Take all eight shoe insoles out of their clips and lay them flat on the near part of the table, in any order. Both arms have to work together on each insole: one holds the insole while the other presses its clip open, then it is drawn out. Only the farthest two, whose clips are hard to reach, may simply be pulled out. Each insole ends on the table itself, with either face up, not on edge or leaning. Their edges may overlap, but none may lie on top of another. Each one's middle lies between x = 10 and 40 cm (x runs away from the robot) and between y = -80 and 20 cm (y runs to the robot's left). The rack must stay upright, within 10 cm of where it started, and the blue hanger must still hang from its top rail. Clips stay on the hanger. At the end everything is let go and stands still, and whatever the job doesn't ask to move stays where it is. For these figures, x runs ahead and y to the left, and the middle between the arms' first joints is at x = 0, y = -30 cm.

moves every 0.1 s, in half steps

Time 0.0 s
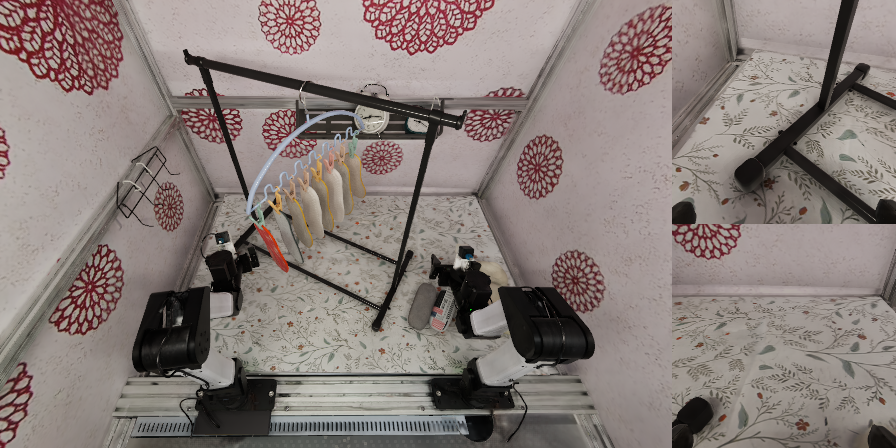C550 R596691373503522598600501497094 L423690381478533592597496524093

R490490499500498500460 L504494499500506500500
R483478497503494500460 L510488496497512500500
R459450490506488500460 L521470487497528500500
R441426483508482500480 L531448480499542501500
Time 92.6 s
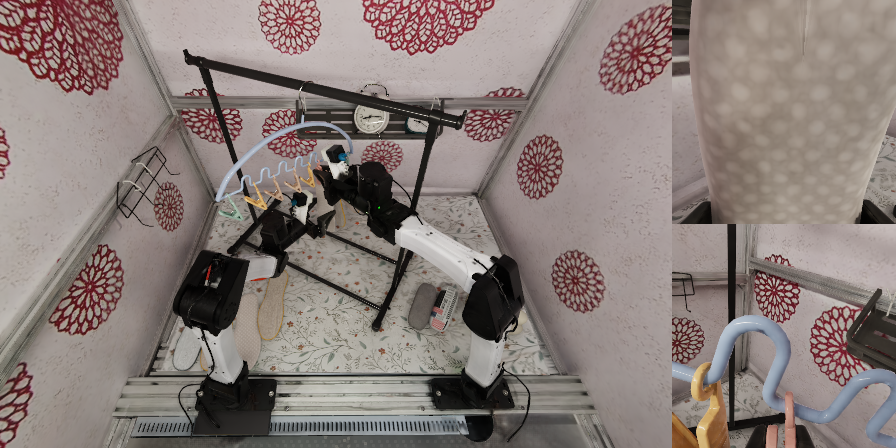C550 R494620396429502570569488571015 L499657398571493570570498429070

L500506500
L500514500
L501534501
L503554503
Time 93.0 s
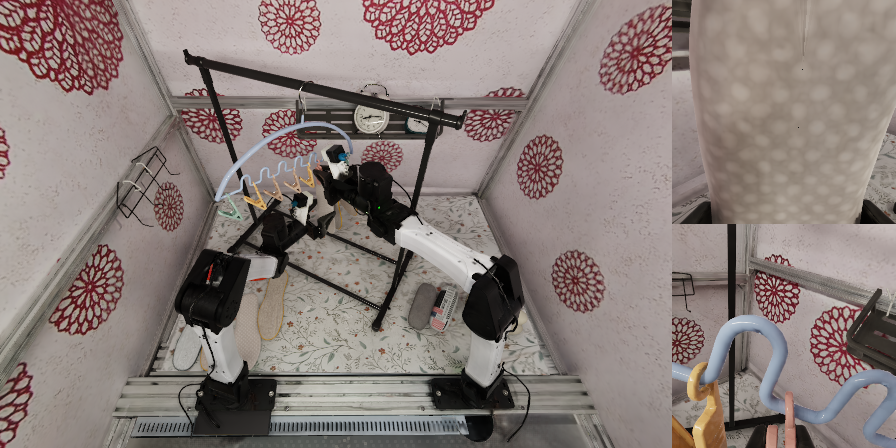C550 R494620396429502570569488571015 L499660399571494570570497429070

L487556484490496510500
L472546469483492520500
L459522456480488525500
L453500453480488528500
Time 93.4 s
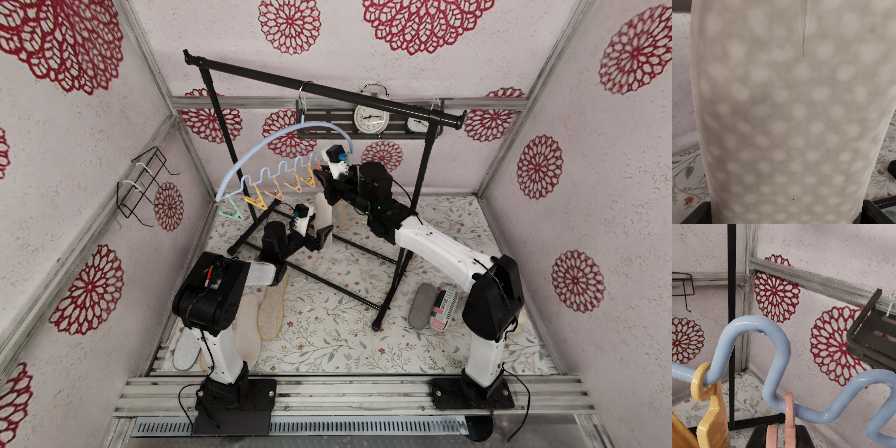C550 R494620396429502570569488571015 L496670394569508572572494431070

L455506455475488528500
L455532458463486528500
L463564455449486525500
L472580449441486523500
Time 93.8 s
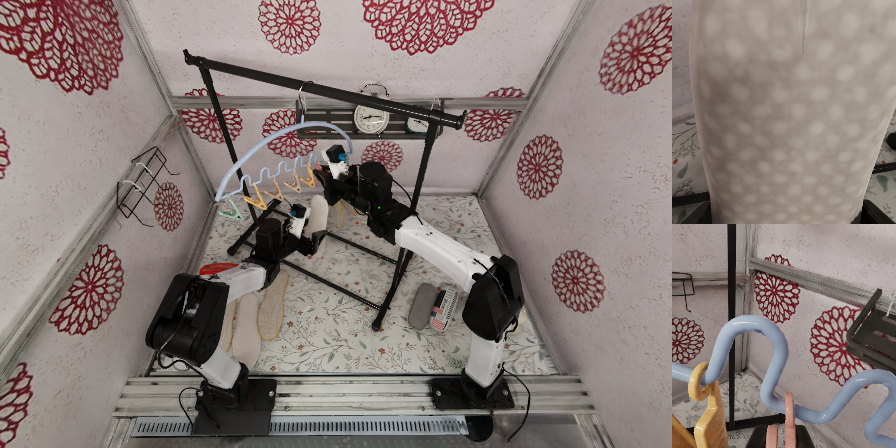C550 R494620396429502570569488571015 L491672388563528573577492437070

L482584442434486518500
L490580439431484513500
L496568431432484508500
L496554428435480508500
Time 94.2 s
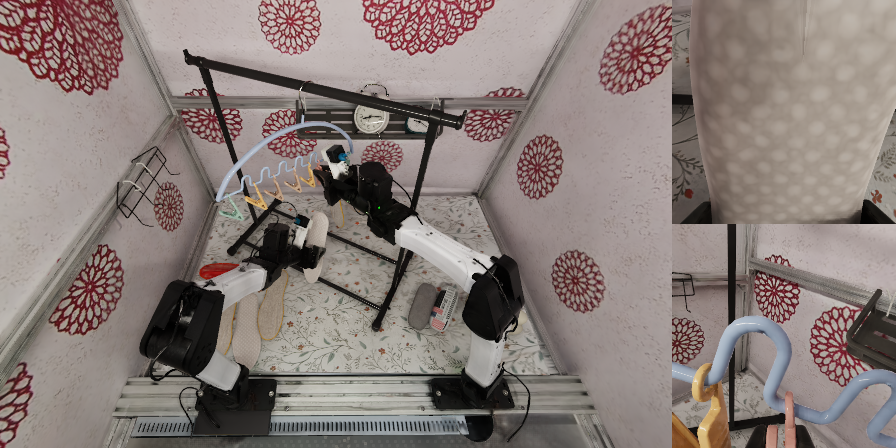C550 R494620396429502570569488571015 L489687378554557562582478448070

L489546421436476510500
L486540418436474513500
L479540411438474517500
L475540404438472520500
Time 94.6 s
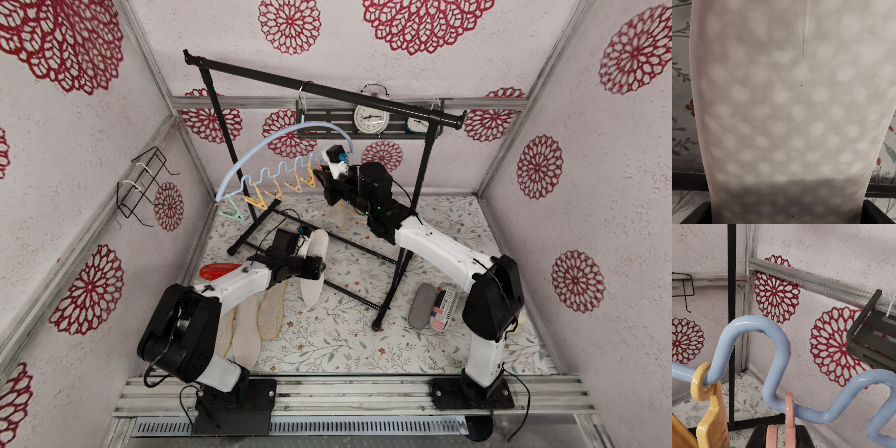C550 R494620396429502570569488571015 L489695365544578545589470465070

L468540397439472521500
L463538392439470524500
L456532391442468527500
L453528388443468531500
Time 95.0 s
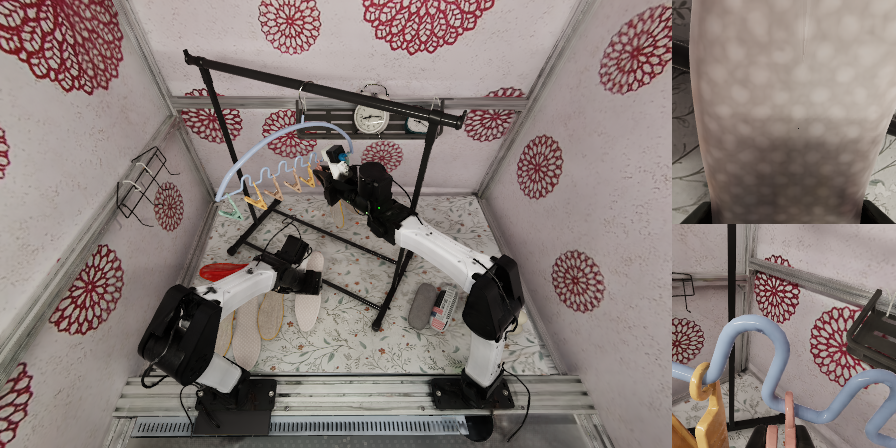C550 R494620396429502570569488571015 L485703350529593524595474486070

L444520384446470537500
L438514381448470541500
L434520388453470544500
L434526394458472545500
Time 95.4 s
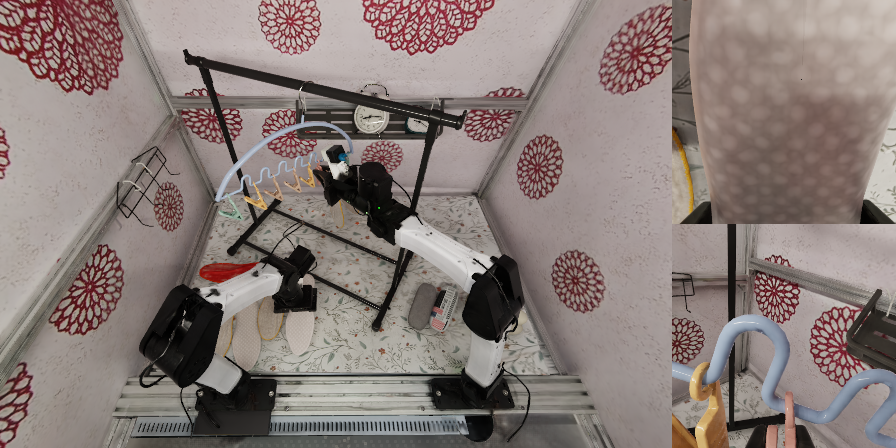C550 R494620396429502570569488571015 L479706334511599504599489502070

L451542431473478532500
L465558459483486523500
L475552477490490513500
L489536494499494507500
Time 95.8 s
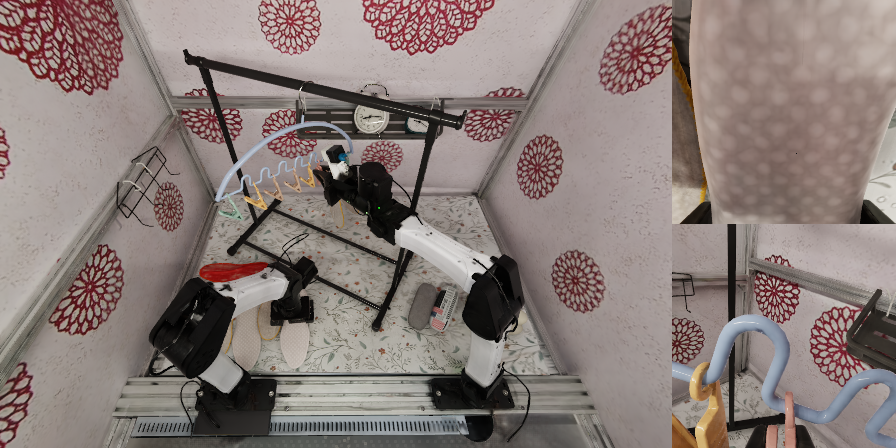C550 R494620396429502570569488571015 L475714328501600495600500509070

L496516501
L494508500
L492506494
L489504489496500504500
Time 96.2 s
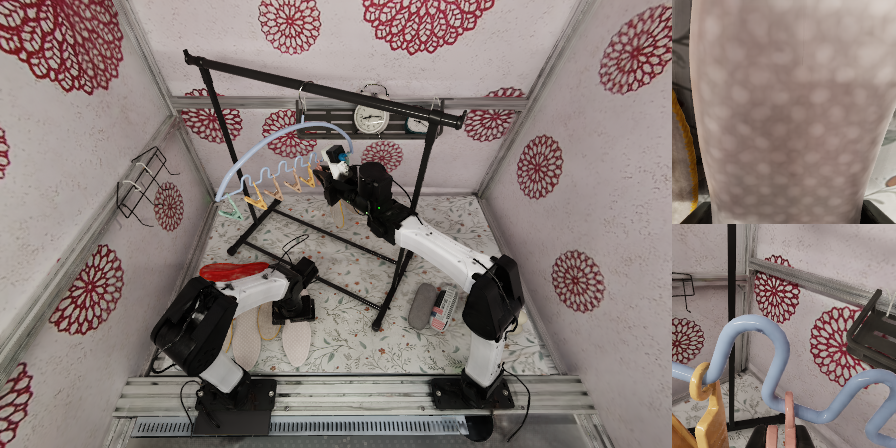C550 R494620396429502570569488571015 L476715330502600498599498510070

L487504487494500506500
L487504487494500506500
L489504486494500506500
L490502487496500504500
L492502489
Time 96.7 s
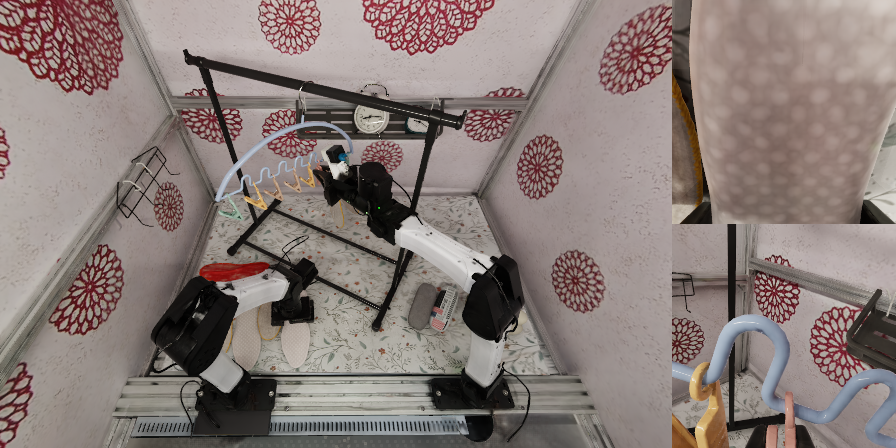C550 R494620396429502570569488571015 L474716329501600497599500510070

L494500494
hold
hold
hold
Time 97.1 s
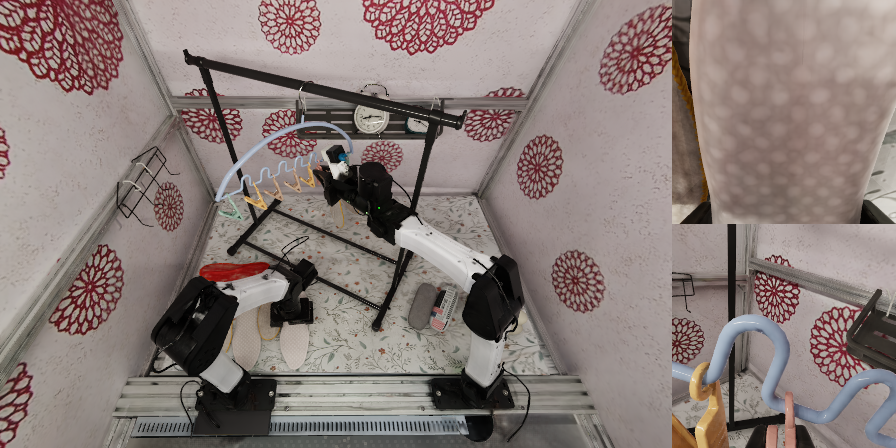C550 R494620396429502570569488571015 L474716328500600495599501510070

hold
L501498501500500500514
L501498501500500500511
L501498501500500500506
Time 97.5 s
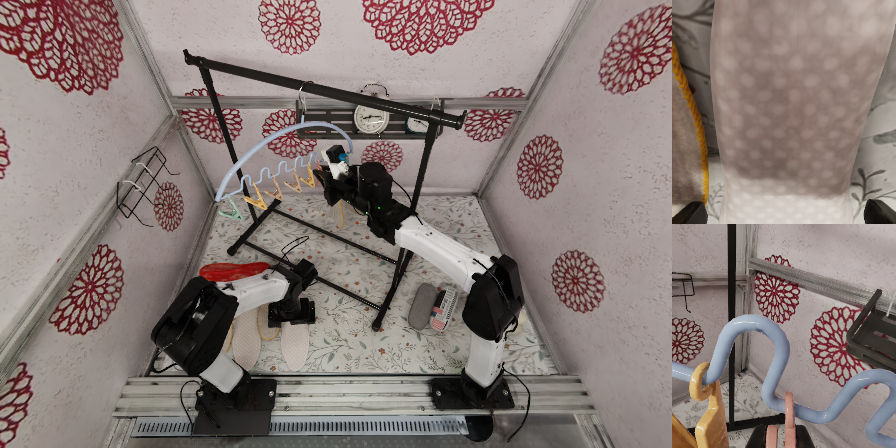C550 R494620396429502570569488571015 L474716328500600495599501510081

hold
L503498503
L503498503
L501480504506500500500
L501464504511500500500
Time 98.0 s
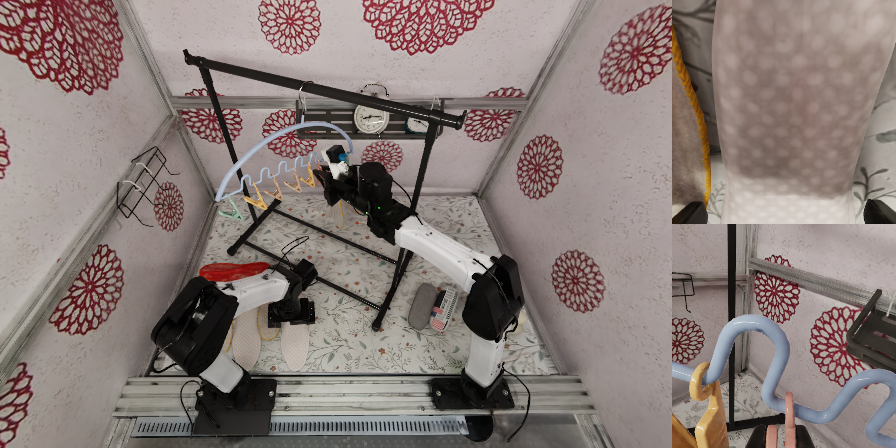C550 R494620396429502570569488571015 L474716327499600495599501510081

L521440530524502490500
L540420554538506479500
L562434591545510466500
L575458612550516459500
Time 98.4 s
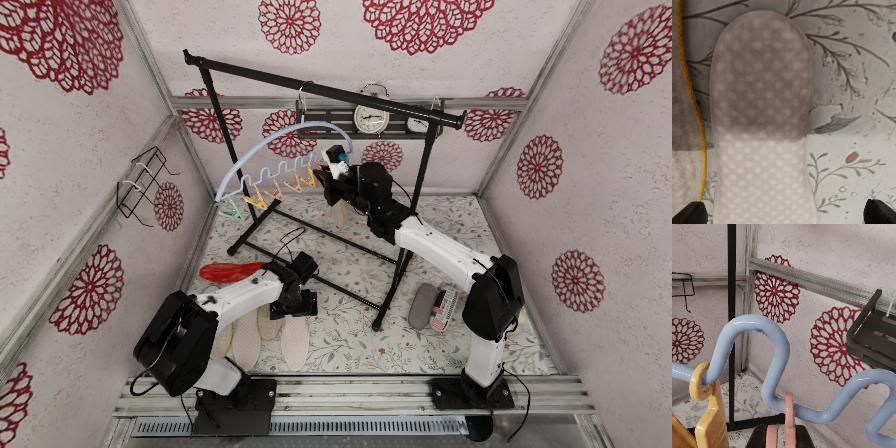C550 R494620396429502570569488571015 L478706334507599510599492507081

L583470629551522455500
L589468640555526451500
L586456643559528452513
L585442644565532452513
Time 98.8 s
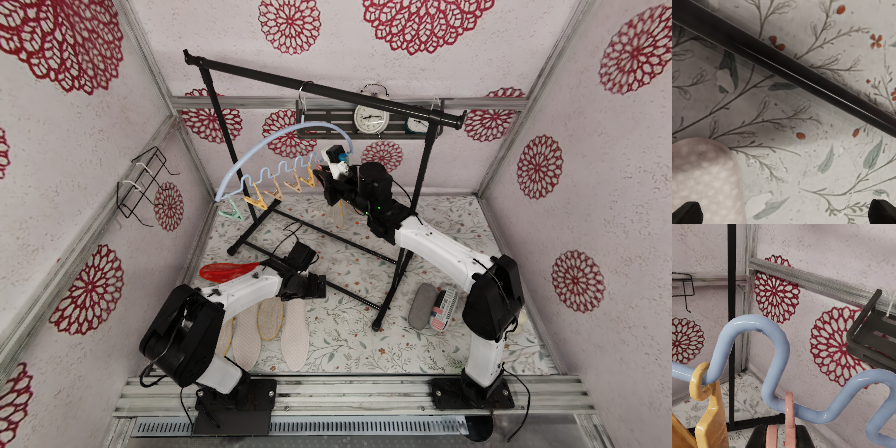C550 R494620396429502570569488571015 L487704351527592530596473495090

L578428640571532455508
L571418639574532458500
L561406629578532462500
L552398620579532466500
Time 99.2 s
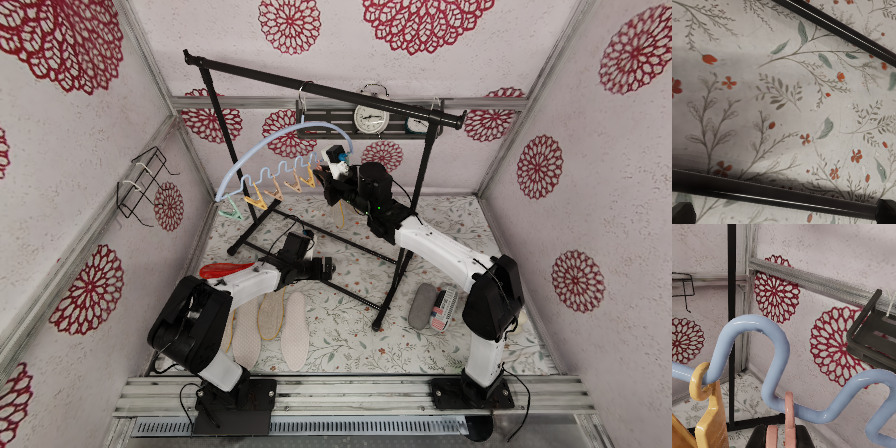C550 R494620396429502570569488571015 L494697369546574549589462475093

L544390609583532470500
L535384600585532475500
L527380589586530479500
L520378579588528483500
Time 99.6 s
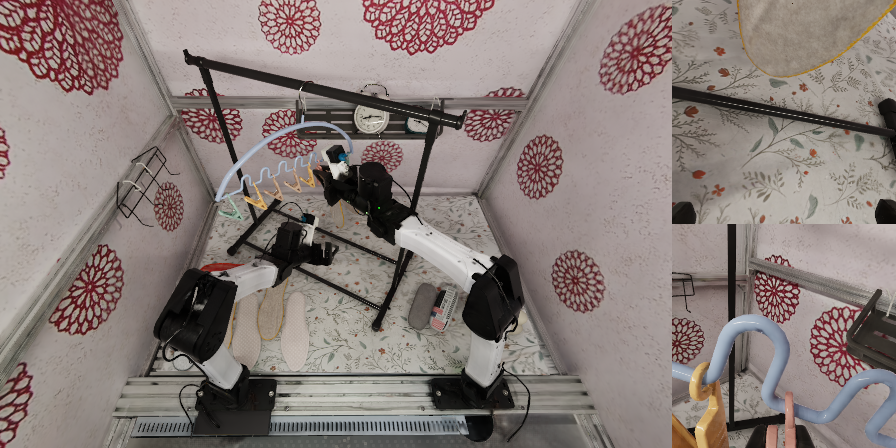C550 R494620396429502570569488571015 L497686383558551564582465454093

L513374566591526486500
L507370555592524487500
L501376541588522492500
L497384528583520496500
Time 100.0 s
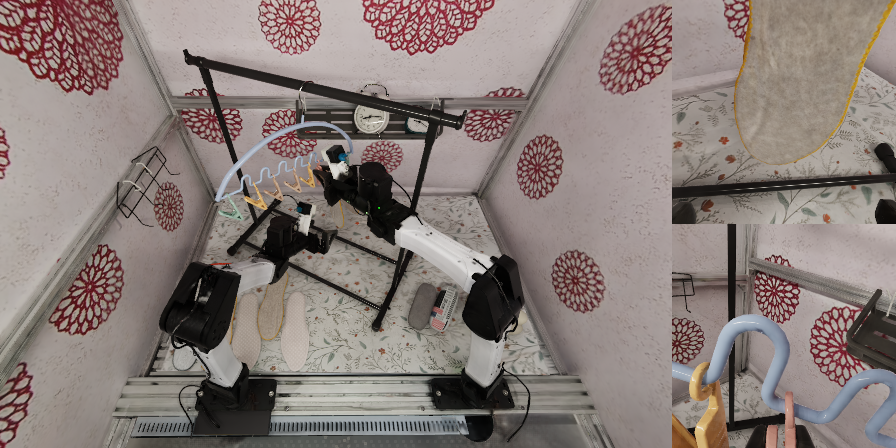C550 R494620396429502570569488571015 L497673392565525572576480438093

L500404514568516497500
L500422506557514497500
L503444500541510499500
L501460496530508499500
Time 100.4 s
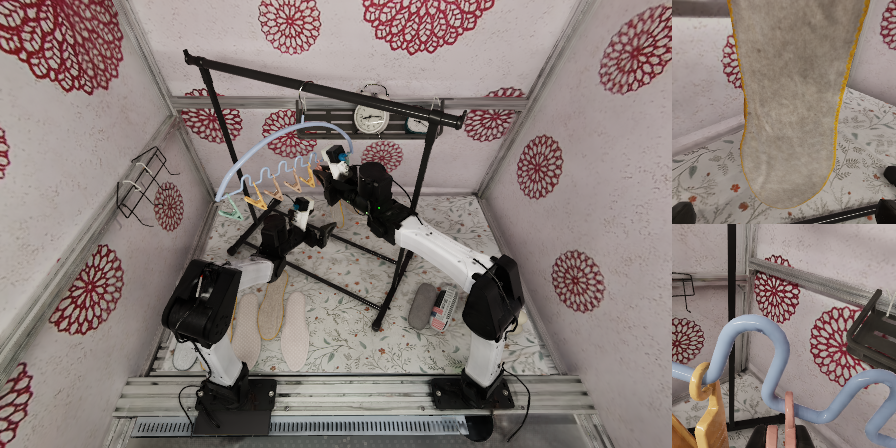C550 R494620396429502570569488571015 L497665394568510573573492433093

L503470494521506499500
L500476494518506499500
L500478494516506499500
L500480494516506499500
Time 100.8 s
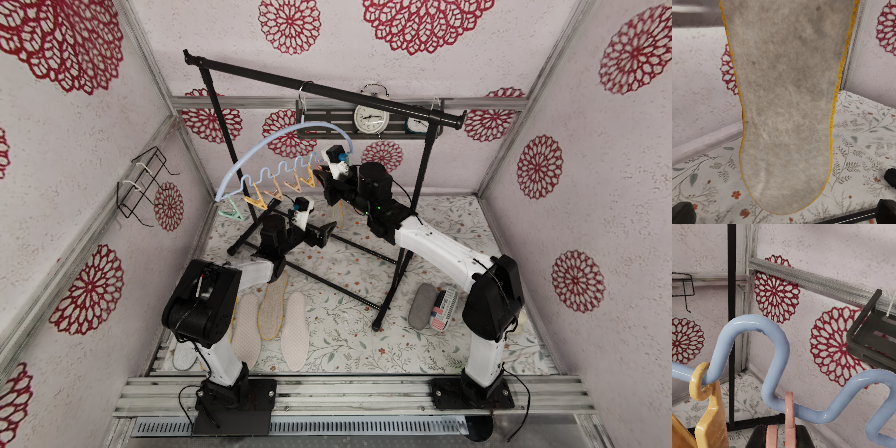C550 R494620396429502570569488571015 L497664394569508572573494431093

L500482497516504499500
L501484499513502499500
L501488499507502499500
L500492500
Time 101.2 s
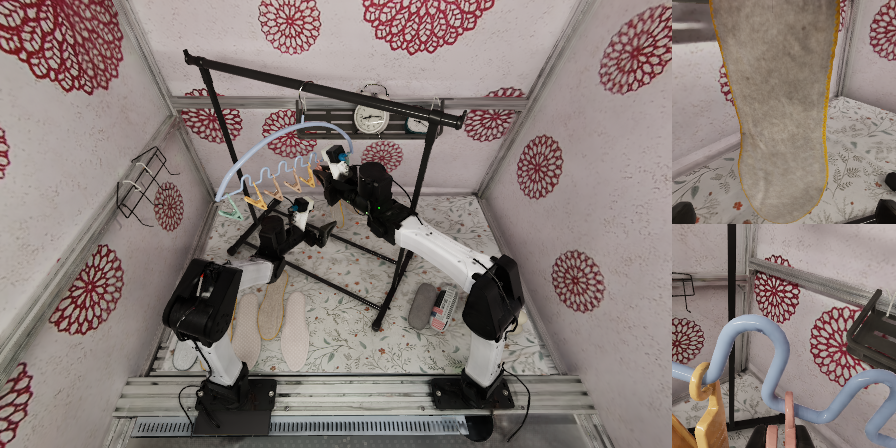C550 R494620396429502570569488571015 L497662394570504571571498430093

L500496500
hold
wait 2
L506500508501502499500
L513498518503506497500
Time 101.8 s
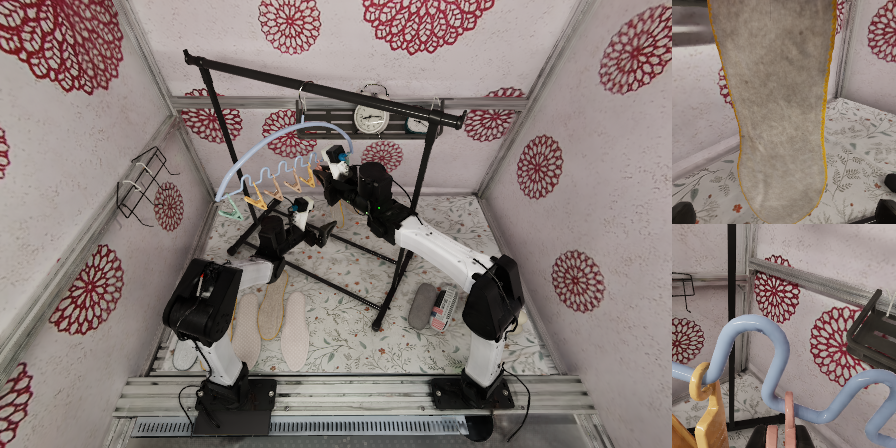C550 R494620396429502570569488571015 L497662394571503571571498429093

L532496538507514493500
L548486557511520489500
L552478555514518486500
L552476544511512486500
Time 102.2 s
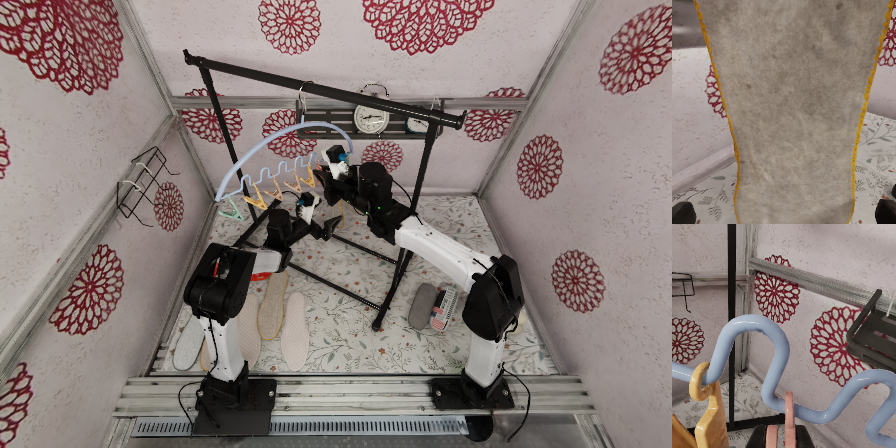C550 R494620396429502570569488571015 L503665403575499566566498425093

L542474523509508489500
L534474514507504490500
L525478506504504493500
L518484504503502494500
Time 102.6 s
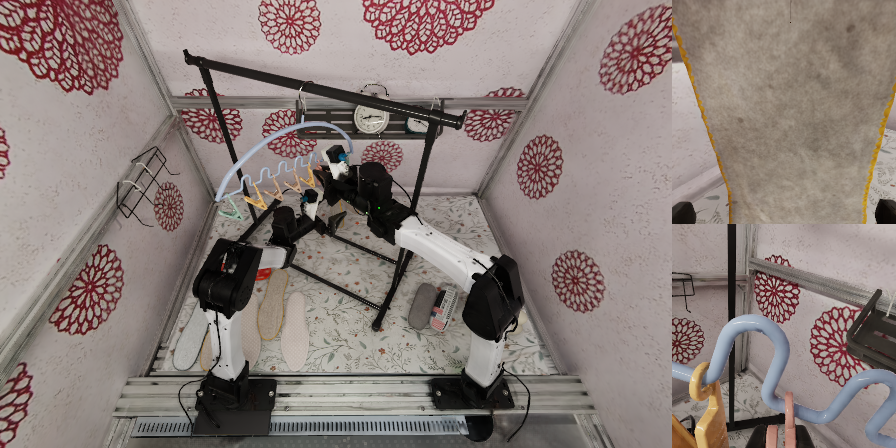C550 R494620396429502570569488571015 L506663405576495564564499423093

L513488504501502496495
L511490503500502497495
L511490503500500497494
L511490503500500497494
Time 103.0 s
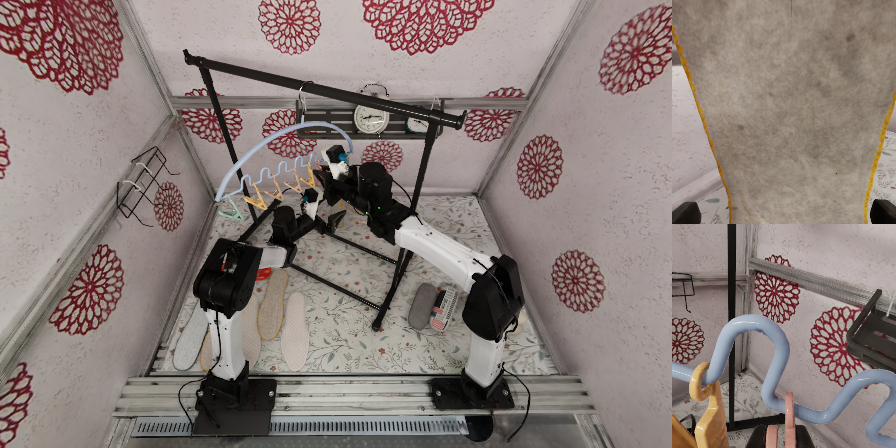C550 R494620396429502570569488571015 L506662405577494564564499423087

L511492503500500497494
L507498501499500499494
L501502501499500499494
L497502503499498499494
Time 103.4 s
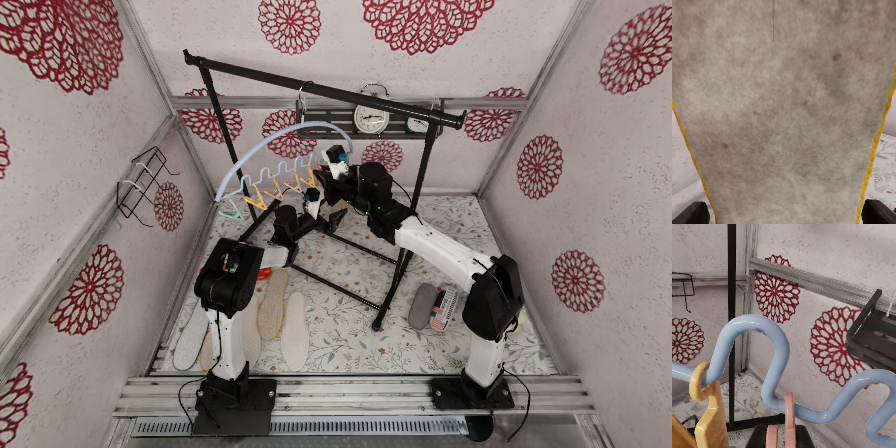C550 R494620396429502570569488571015 L508661405577493563563498423078

L497502503499498499494
L499500501500498500494
L499500501500500500494
L500500500500500500494
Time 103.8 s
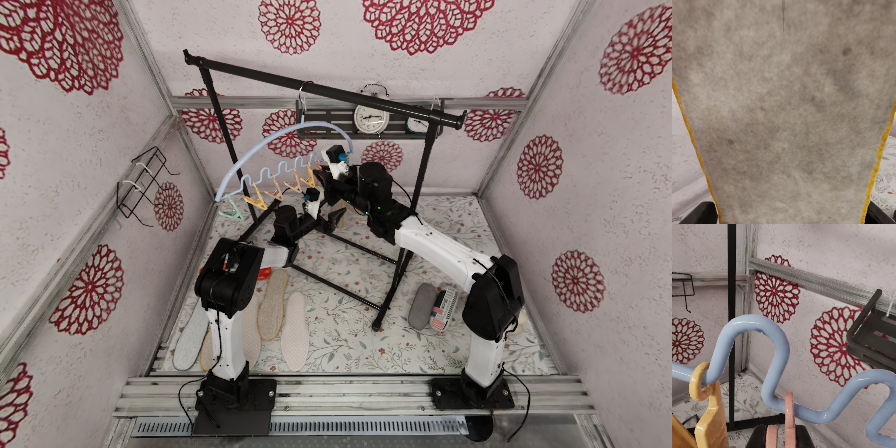C550 R494620396429502570569488571015 L508661405577493564564498423070

L500500500500500500494
L500500500500500500494
L500500500500500500494
L500500500500500500494
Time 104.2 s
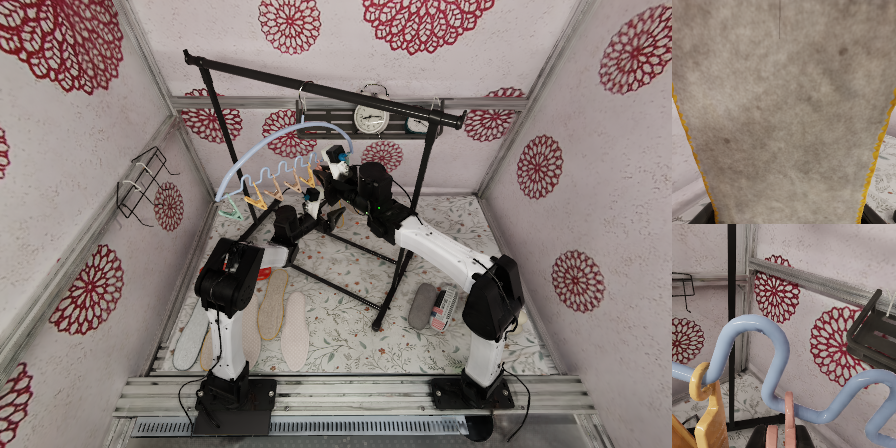C550 R494620396429502570569488571015 L508661405577493564564498423063

L500500500500500500494
L500498500500500500495
L500498500500500500495
L500498500500500500507
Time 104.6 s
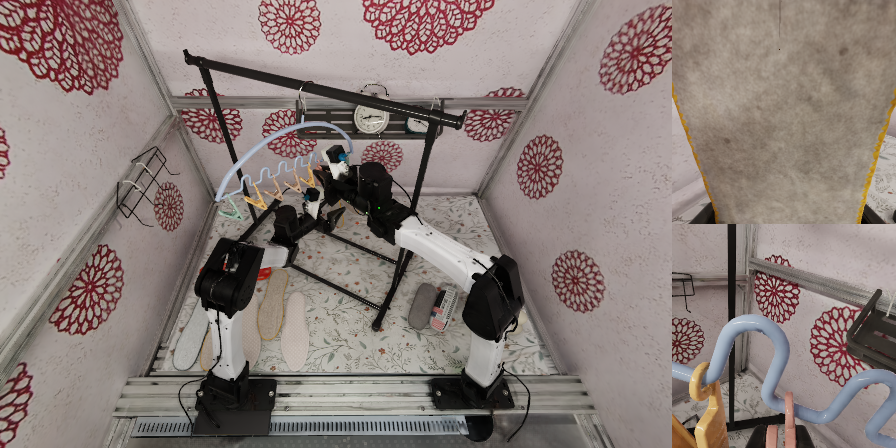C550 R494620396429502570569488571015 L508661405577493564564498423063

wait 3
L500506500
L500510500
L501526501
L503542503
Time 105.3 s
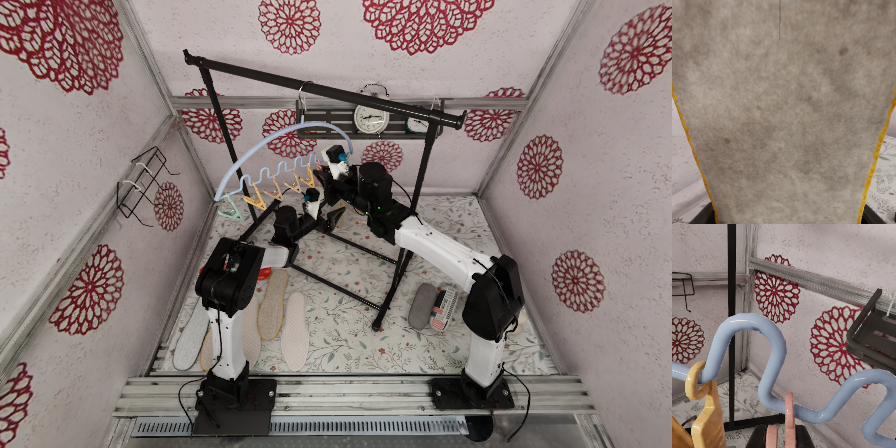C550 R494620396429503570569488571015 L508662406577492564564498423063

L494556494496498504500
L486566486490498510500
R500490500 L462562465476492521500
R500490500 L441560446466488531500
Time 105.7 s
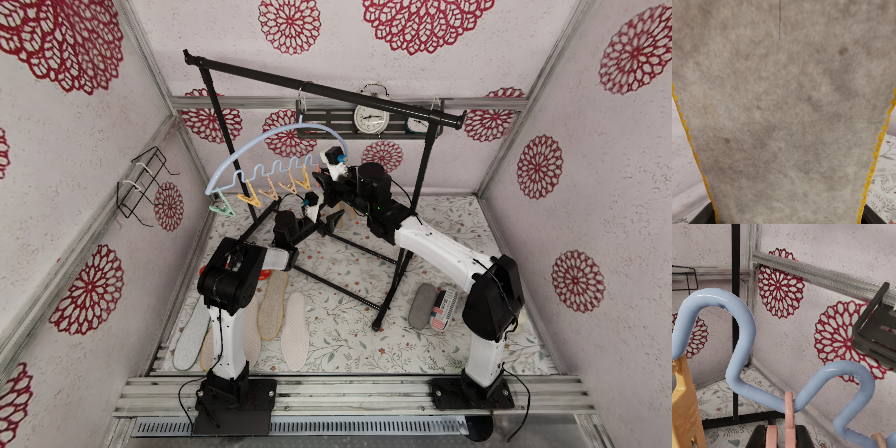C550 R493621395428504569568488572015 L506663403575492565565500424063

R503490503 L431562436453488538500
R504490504 L429560438450486538500
R506494506 L442568439445488535500
R506494506 L455578435439488530500
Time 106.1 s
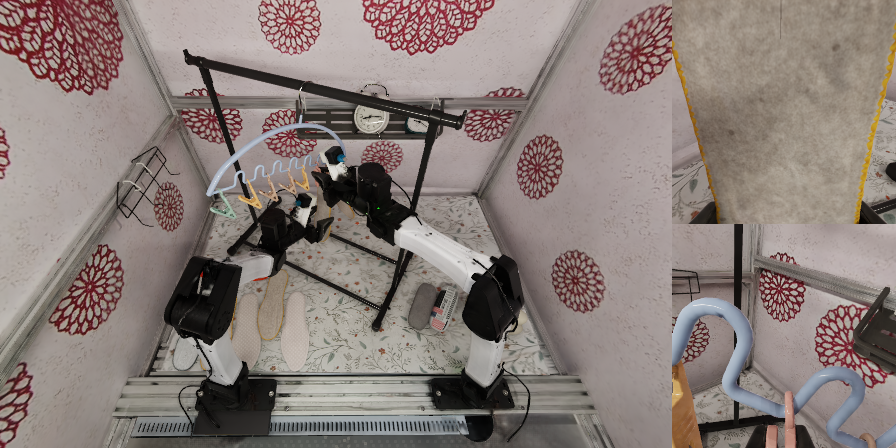C550 R493621395427503569568488572015 L497664396571513570570497429063

R506496506 L473596431429490525500
R506496506 L487614425418490520500
R507496507 L504634419407488517500
R507496507 L514652412395486514500
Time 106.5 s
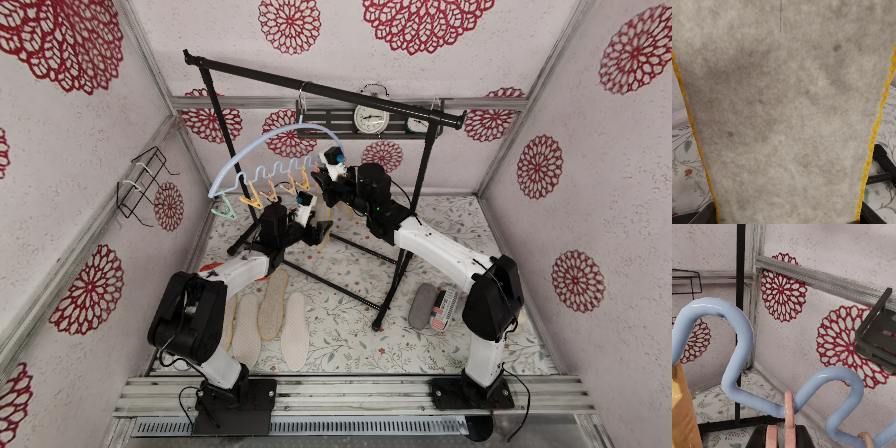C550 R492621395427503568568488573015 L498663390567528569573486434063

R507496507 L513670397388482515500
R507496507 L507688380381480520500
R507496507 L496704360374476527500
R507496507 L489724339366476535500
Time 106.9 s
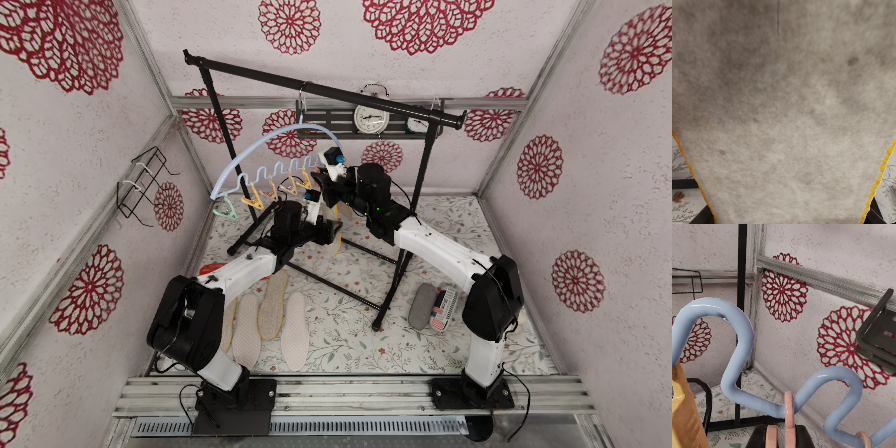C550 R492621394427503568567487573015 L504663387564539566577468445063

R507496507 L479742318360474544500
R508496508 L469758296354476549500
R496496496 L458686319383468547500
R476498479500490500490 L458608353412464539500
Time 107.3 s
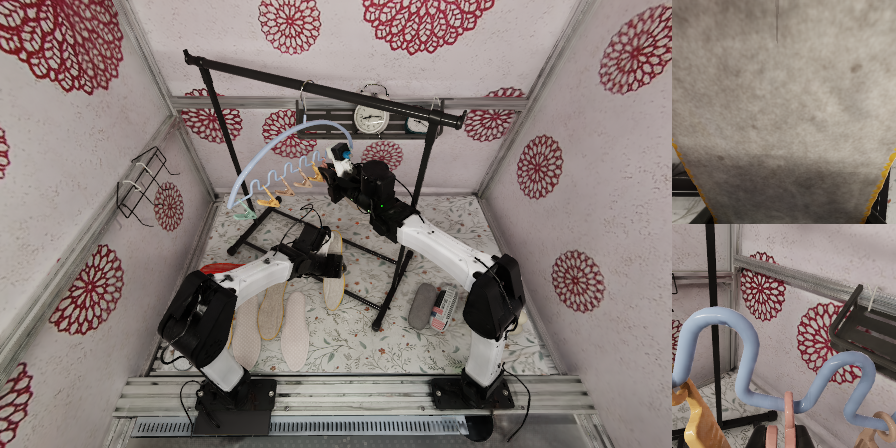C550 R497620399432502574573488567015 L505694361547583532588459476063

R475500477500490500490 L456576368428462541500
R477500480501490499490 L458564373433462544500
R480500483501492499490 L449552373439462549500
R489500491501494499490 L438544373445462555500
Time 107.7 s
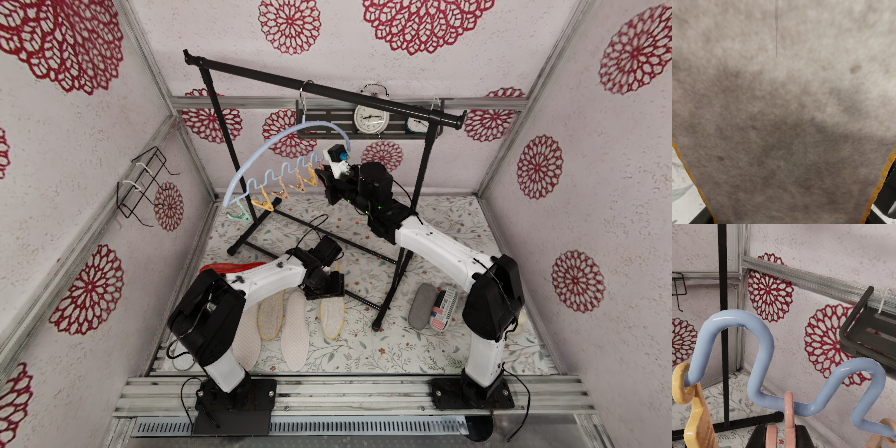C550 R495620397430502572571488569015 L503703344527596511596473500063

R496500496 L429544378453462558500
L424550384460462562500
L438558421473470547500
L453566453483480531500
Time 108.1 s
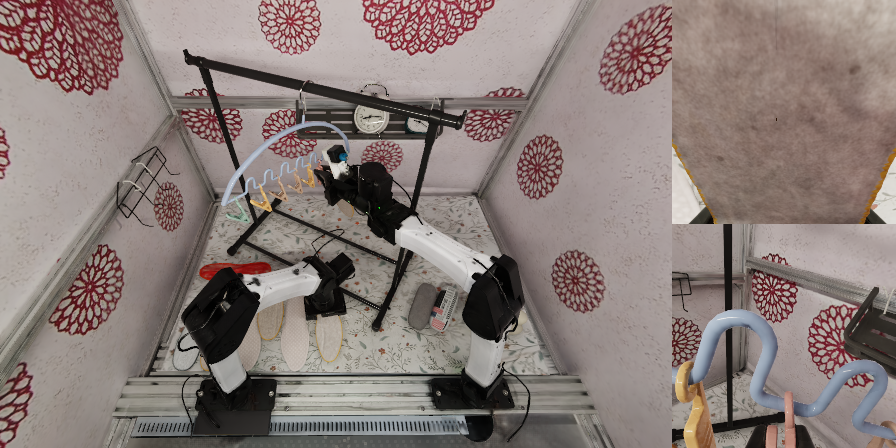C550 R494620396429502571570488570015 L499709331506600498599494516063

L462556476490486518500
L470546484496492513500
L476526487497494508500
L476516487497496508500
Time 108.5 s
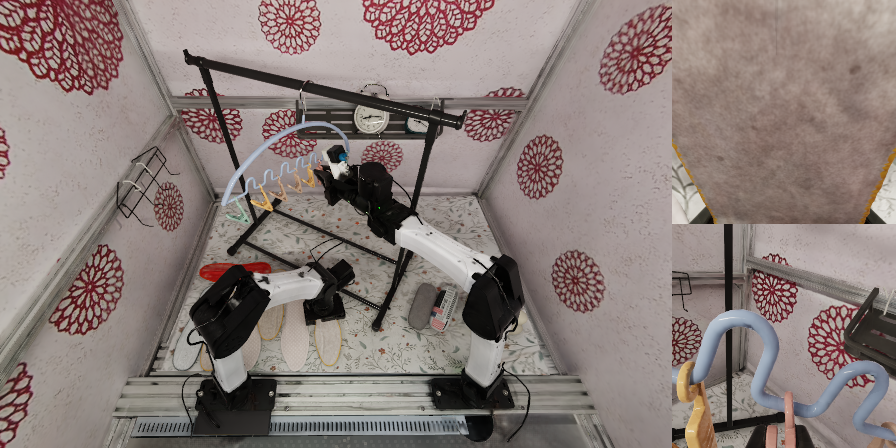C550 R494620396429502571570488570015 L498715330504600498598496520063

L473512484494498508500
L472512480493498510500
L470512479491498511500
L470510479491498511500
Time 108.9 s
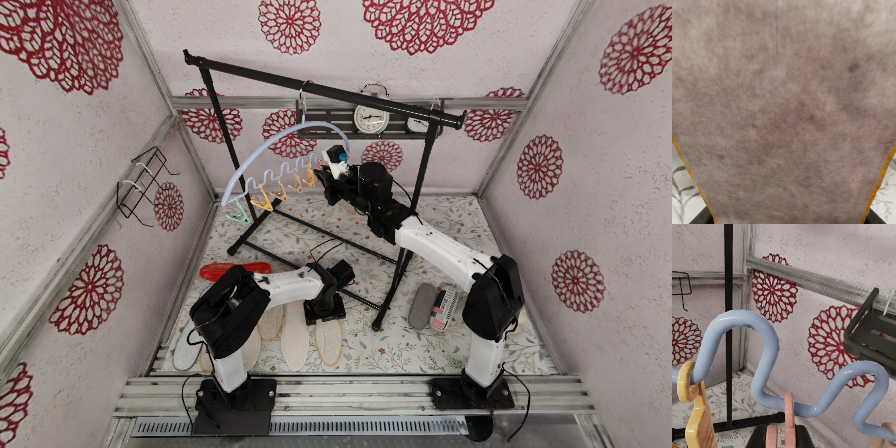C550 R494620396429502571570487570015 L498715330505600499598496520063

L472510480491500511500
L476506484493500510500
L482504490496500507500
L490502496
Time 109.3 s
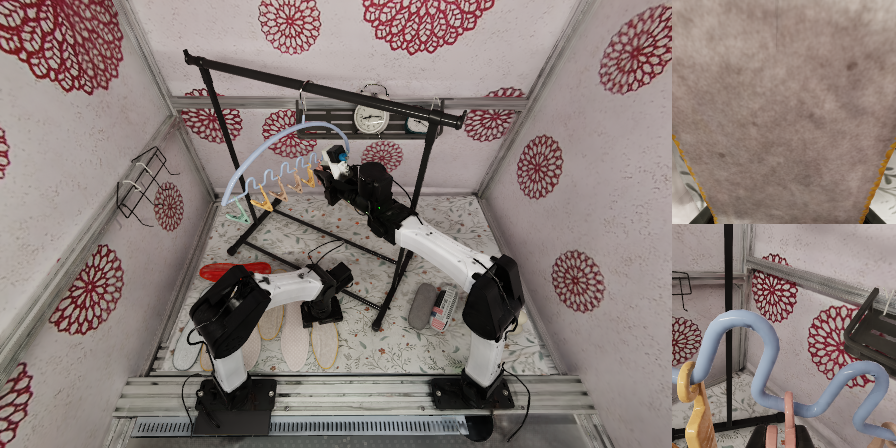C550 R494620396429502571570487570015 L495716328501600496598500520063

L494500497
hold
hold
hold
hold
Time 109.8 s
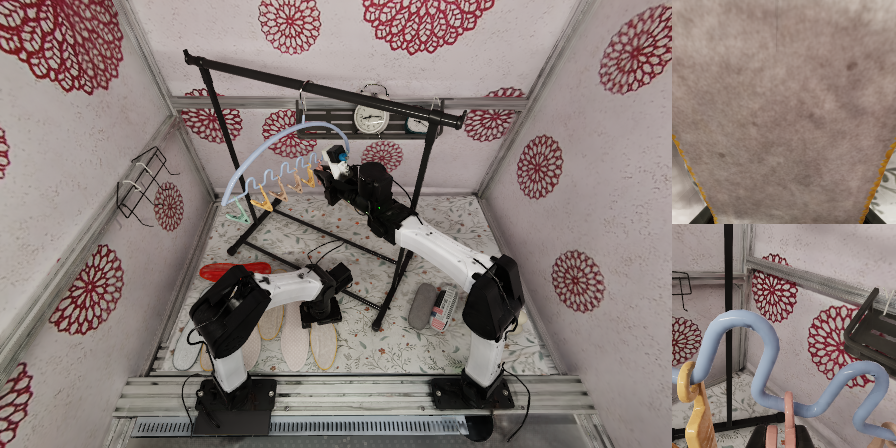C550 R494620396429502571570487570015 L495716328500600495598501520063

L501500501500500500514
L501500501500500500511
L501500501500500500506
hold
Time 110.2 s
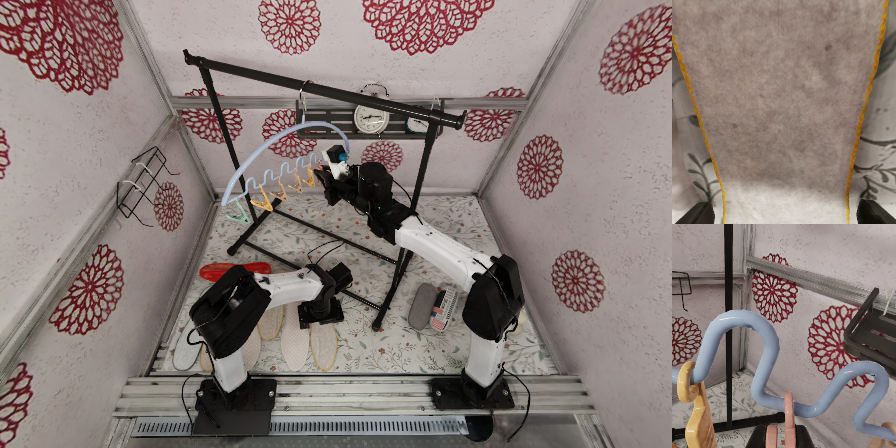C550 R494620396429502571570487570015 L495716328500600495598501520074

hold
hold
L501480501506500500500
L503462503510500501500
L523440531524504490500
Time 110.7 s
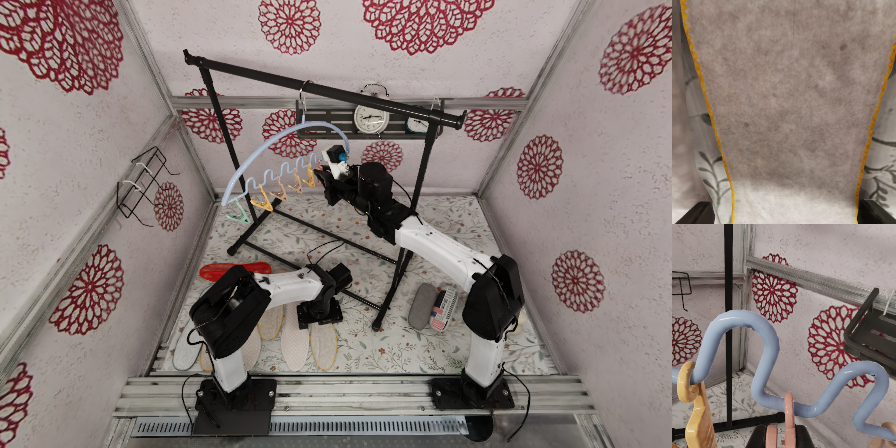C550 R494620396429502571570487570015 L493716328498600496598503521074

L548420559538510479500
L573430599550516462500
L590450625554524452500
L595464640557530449500
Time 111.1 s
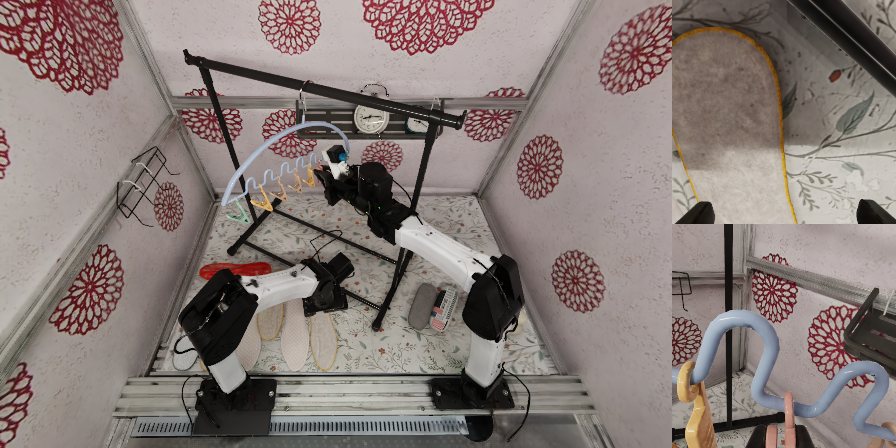C550 R494620396429502571570487570015 L500709340511598514598487514074

L595462654561532448500
L589456654564534451521
L585448650567536453521
L575432646574536458512
